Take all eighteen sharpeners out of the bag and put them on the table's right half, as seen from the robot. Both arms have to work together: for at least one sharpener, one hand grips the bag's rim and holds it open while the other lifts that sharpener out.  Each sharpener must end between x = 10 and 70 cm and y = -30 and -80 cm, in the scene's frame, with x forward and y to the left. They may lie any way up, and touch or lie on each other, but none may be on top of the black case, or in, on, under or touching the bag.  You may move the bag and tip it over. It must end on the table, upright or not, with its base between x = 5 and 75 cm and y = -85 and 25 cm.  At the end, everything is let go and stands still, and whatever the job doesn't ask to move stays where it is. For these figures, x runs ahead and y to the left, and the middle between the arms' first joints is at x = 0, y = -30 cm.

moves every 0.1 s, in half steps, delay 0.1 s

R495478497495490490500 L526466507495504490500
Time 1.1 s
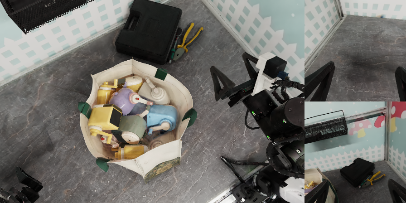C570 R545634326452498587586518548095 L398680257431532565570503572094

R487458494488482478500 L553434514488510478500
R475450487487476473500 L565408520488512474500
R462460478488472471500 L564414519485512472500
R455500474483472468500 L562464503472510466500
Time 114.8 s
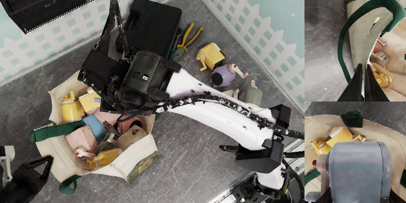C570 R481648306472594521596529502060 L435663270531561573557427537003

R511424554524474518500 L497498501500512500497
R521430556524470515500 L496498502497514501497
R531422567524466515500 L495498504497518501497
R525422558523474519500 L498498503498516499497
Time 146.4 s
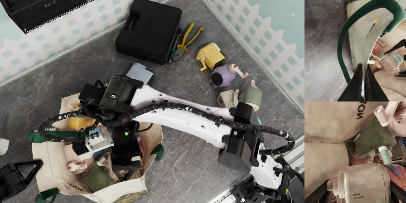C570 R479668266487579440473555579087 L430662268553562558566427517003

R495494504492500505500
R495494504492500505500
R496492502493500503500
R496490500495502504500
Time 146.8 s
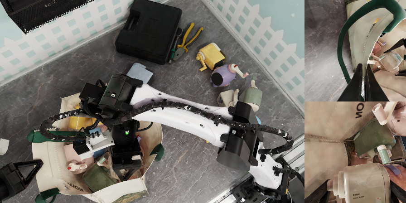C570 R479669267487578439473556578087 L430662268553562558566427517003

R495488497
R496490495
R497490498
R497492498
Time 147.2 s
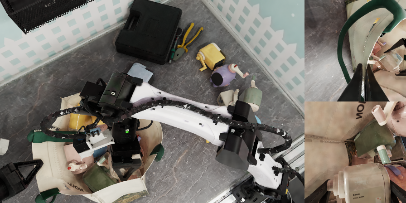C570 R479668267486577438473558577087 L430662268553562558566427517003

R498494499
R497494501
R497494501
R496472528514510509500
R495450556525520513500
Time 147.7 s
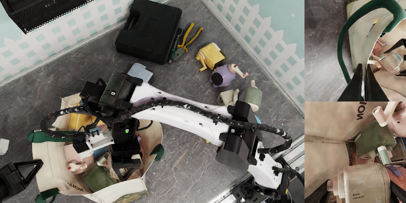C570 R478668266486577437473558577087 L430662268553562558566427517003

R500416575536528518500
R503392585545534522500
R510374585549534524500
R521370582547536523500
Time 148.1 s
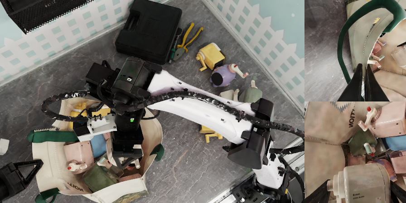C570 R478657275472582450478545586087 L430662268553562558566427517003

R542386595545536519500
R565406607542538512500
R571446609534534502500
R565476603529528499500
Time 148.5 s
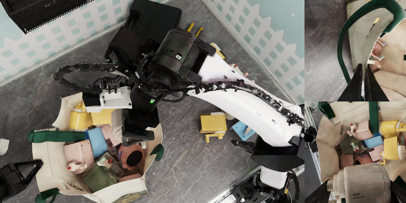C570 R486637290454585474491525596087 L430662268553562558566427517003

R557498593524522496500
R540508568520514494500
R536522567520510494500
R536532570520510494500
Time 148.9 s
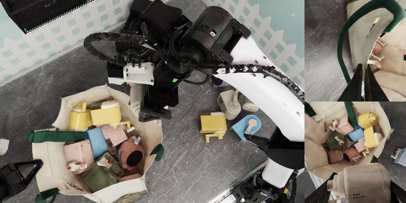C570 R494636300454587482502521598087 L430662268553562558566427517003

R541542578520510494500
R530528573523510498500
R523536569523508498500
R519546564523508498500
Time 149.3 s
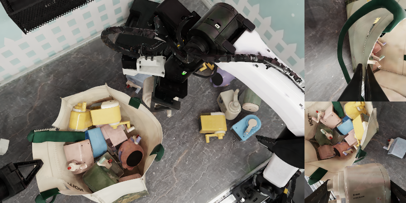C570 R501644309457589487509519598087 L430662268553562558566427517003

R522560566522508495500
R515546562523508498500
R511550561523508498500
R508556555525508497500
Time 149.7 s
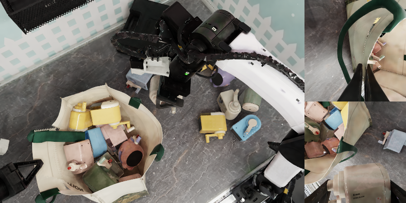C570 R505654314460591490513517598087 L430662268553562558566427517003

R509570553524510496500
R507554549524508496500
R502556549523510498500
R501560548523510498500
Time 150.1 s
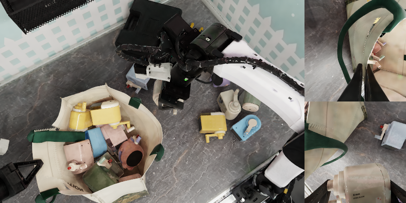C570 R507664316462592492516514598087 L430662268553562558566427517003

R503576544522512495500
R502558542521512497500
R499558542521512497500
R496564540521514497500
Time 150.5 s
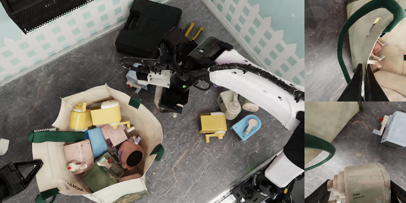C570 R508676318465594496519511598087 L430662268553562558566427517003

R498578537520514494500
R498568534518512495500
R495562535518510497500
R493560533515508498500
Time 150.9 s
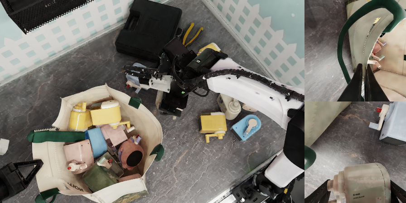C570 R509685320466594501523507597087 L430662268553562558567427517003

R495562527515508495500
R496558526511506493500
R497550524510506495500
R495540523510504495500
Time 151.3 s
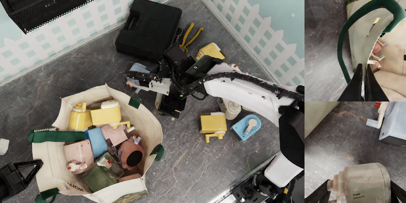C570 R509691321466594503524506597087 L430662268553562558567427517003

R498538518510504495500
R498538518510504495500
R502540515509504494500
R502542515509504494500
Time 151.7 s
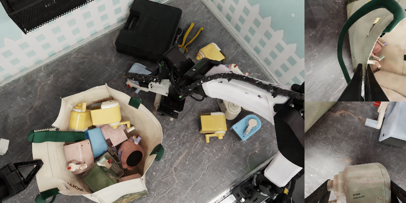C570 R508695321465594504525505597087 L430662268553562558567427517003

R500536514509504494500
R500532514509504494500
R500528514509504494500
R500528514509504494514
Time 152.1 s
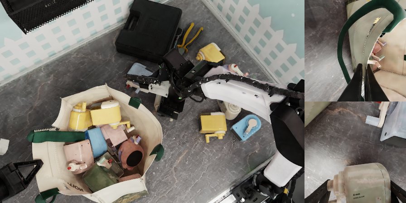C570 R508696321465593505525505597087 L430662268553562558567427517003

R503528514507504493508
R504526512507504493506
R505528510506504490500
R506528509506504490500
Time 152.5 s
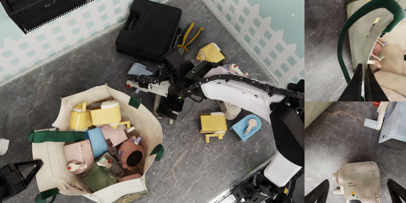C570 R508696322464593505525504597094 L430662268553562558567427517003

R506528509506504490500
R507524507504504490500
R507518504502502494500
R505508503
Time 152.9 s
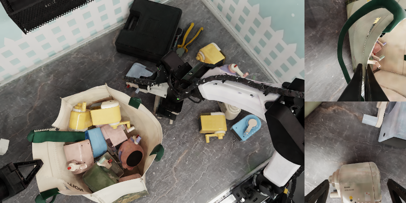C570 R508699323468594507526501597094 L430662268553562558567427517003

hold
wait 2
R508454498500498500500
R517406496500496500500
R518358490500482504500
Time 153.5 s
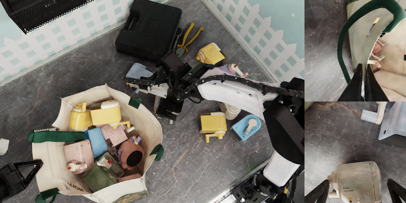C570 R510699322470595506526502596094 L430662268553562558567427517003

R512318489500468512500
R511358486500472512500
R514374464493466507500
R512382439488460504500
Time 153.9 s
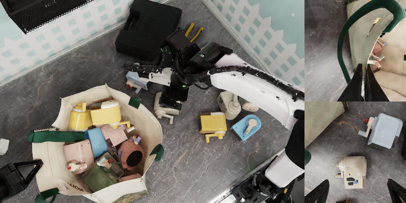C570 R509678324465593507517499599094 L430662268553562558567427517003

R497360427489452507494
R483346418492450509494
R475358397491446506488
R465376379491444504488
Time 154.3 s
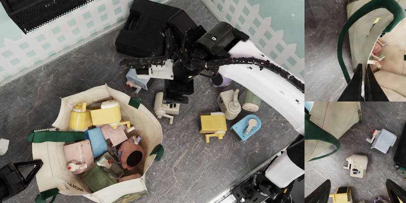C570 R507658319461592501498498600087 L430662268553562558567427517003

R462422381487450499488
R462460391484456495488
R464480404485462493489
R477484431489474495494
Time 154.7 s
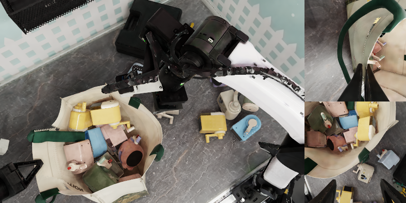C570 R496645302462592490472499596066 L430662268553562558567427517003

R472494435489474498500
R467506436491474499500
R451516429491468499500
R457512440490472501500
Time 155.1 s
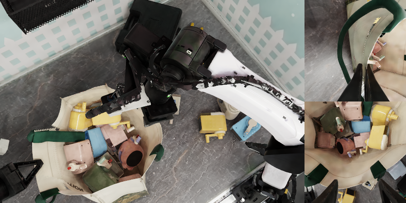C570 R490648294467593484460502592065 L430662268553562558567427517003

R459520448491474504500
R463526450491474504500
R456536446491470504500
R463536450489474502500
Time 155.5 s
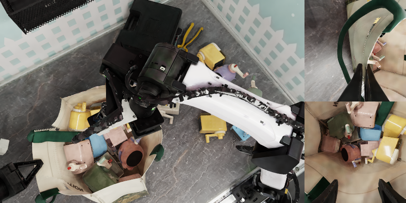C570 R484653287470593479450504587065 L430662268553562558567427517003

R463546450487472501500
R466548453486472503500
R462552448488470504500
R469544452489474502500
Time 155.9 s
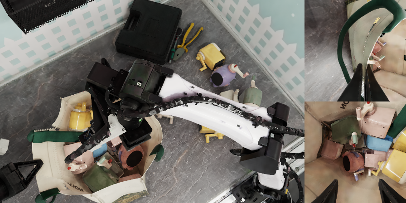C570 R478662282475593473440507580065 L430662268553562558567427517003

R471538456488476504500
R477530462488480504500
R482528465488482504500
R485526467488482504500
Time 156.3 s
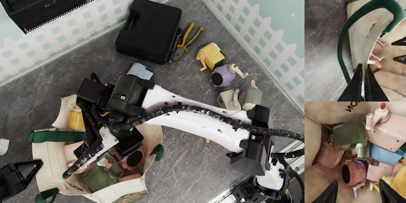C570 R474668278477592470434508575065 L430662268553562558567427517003

R487520468489484502500
R489514472489486502500
R491512473489488502500
R493508474489488502500
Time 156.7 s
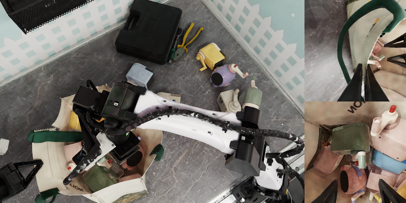C570 R472673275478592468430508571065 L430662268553562558567427517003

R493508474489488502500
R495510473489488502500
R497506475490490501500
R499502478490492501500
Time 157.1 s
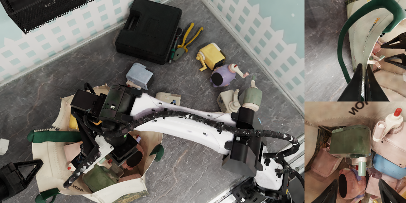C570 R471675274478592467428508569065 L430662268553562558567427517003

R501498479490494501500
R502498482490494501500
R502496482490494501500
R503496481490494501500
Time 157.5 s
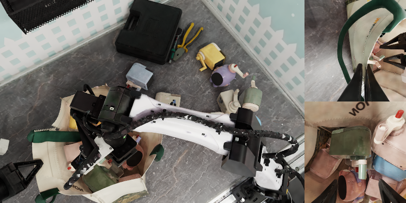C570 R470675274478591466427508568065 L430662268553562558567427517003

R503498483491496499500
R505498489494496498500
R505500492
R504500498
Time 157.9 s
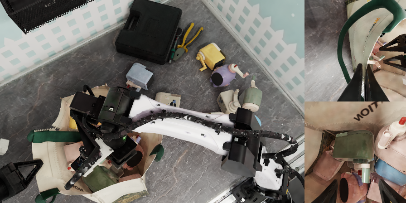C570 R470675272478590463426510566065 L430662268553562558567427517003

hold
hold
R499496502
R499496502
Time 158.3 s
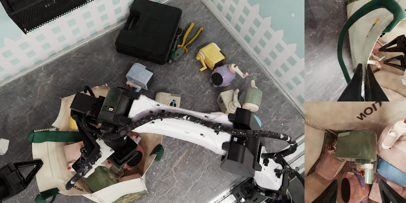C570 R471675271480590462426511566065 L430662268553562558567427517003

R499496502
R498496503
R496496502
R496496502
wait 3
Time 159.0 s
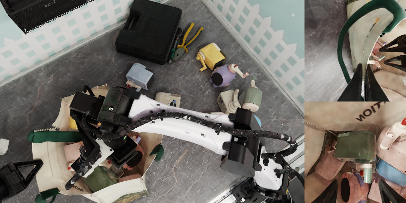C570 R471674271479590462425510566065 L430662268553562558567427517003

hold
R492528497504502493495
R484554492509502489495
R482572487509502489500
R482574484507502493500
R486558491506504499500
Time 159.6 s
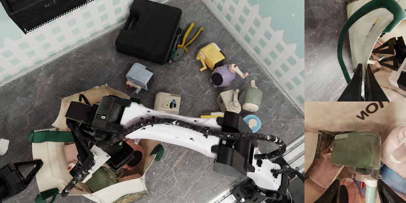C570 R469683268484592463425513564060 L430662268553562558567427517003

R489548498504506500500
R491536504504506500500
R491524504504504500500
R493518500
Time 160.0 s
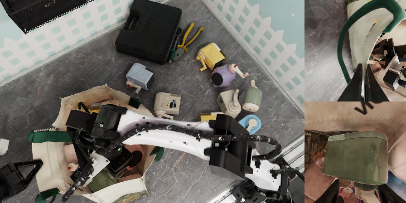C570 R468687268485592464426513566060 L430662268552562558567428517003

R496518500
R496516500502502501492
R497516498502502501492
R498516496500502500484
